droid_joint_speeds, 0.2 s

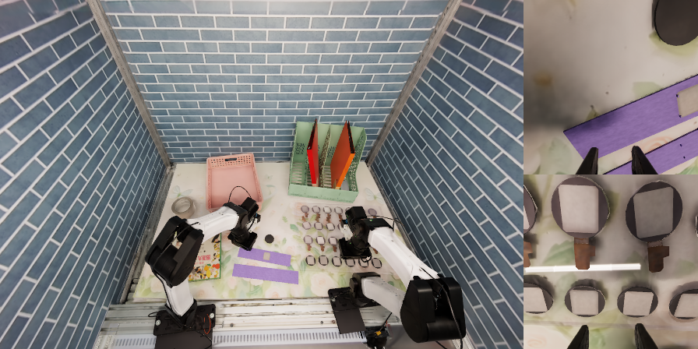R joints -2 59 33 -62 0 3, 135 -310 56, 2 0 -100, -10 -100 0, 35. L joints -40 102 64 -49 11 -4, 221 80 41, -10 -16 -98, -59 -79 19, 26. Camera -139 68 891, 66 -8 -75, -11 -99 1

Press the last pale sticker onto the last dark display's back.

[0.90, 0.18, 0.10, 0.09, -0.01, 0.95, 0.61, 0.33, -0.30, -0.52, 0.25, 0.31, 0.18, 0.80]
